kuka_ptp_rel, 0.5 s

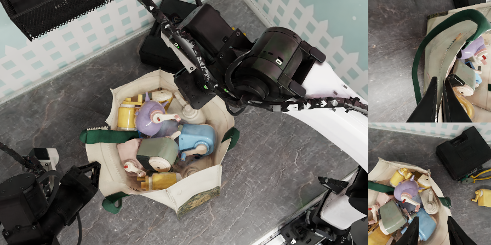R joints 24 101 117 -73 10 12, 390 -158 307, 53 6 -84, 15 -99 2, 37. L joints -20 87 62 -17 26 -42, 371 95 187, 48 -63 -62, -1 -71 71, 5. Camera 160 1 820, 29 -18 -94, -53 -85 0

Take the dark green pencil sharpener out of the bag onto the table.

R: PTP_REL {A1 0.05, A2 0.10, A3 0.21, A4 -0.10, A5 0.06, A6 0.12}
R: GRIP(24.7)
L: GRIP(0.0)
